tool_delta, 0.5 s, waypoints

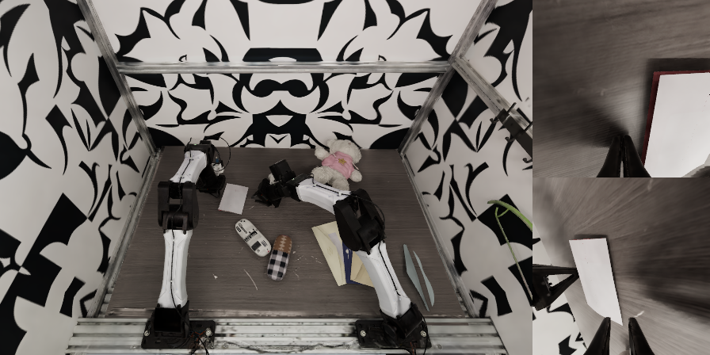R -32 862 580, -67 71 21, 66 70 -26, 14. L -189 891 614, 17 98 -3, 97 -18 -16, 0. Camera 904, 1 78 62, 100 -1 0

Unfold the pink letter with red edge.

R501493526509500497501 L498501504500499500500
